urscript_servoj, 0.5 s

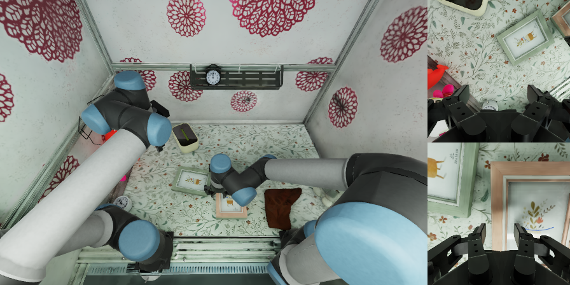R joints -142 -87 136 -140 -90 38, 220 32 54, 0 0 -100, -1 -100 0, 42. L joints -205 -116 116 -89 -89 18, 331 303 313, 0 2 -100, -68 -73 -2, 85. Camera -129 59 876, 64 -1 -77, -1 -100 0
servoj([-2.4855, -1.5123, 2.3786, -2.4380, -1.5696, 0.6611]) # right
rq_move(128) # right
servoj([-3.5801, -2.0296, 2.0201, -1.5502, -1.5506, 0.3147]) # left
rq_move(0) # left

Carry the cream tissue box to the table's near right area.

servoj([-2.4848, -1.5998, 2.3312, -2.2986, -1.5706, 0.6618]) # right
rq_move(133) # right
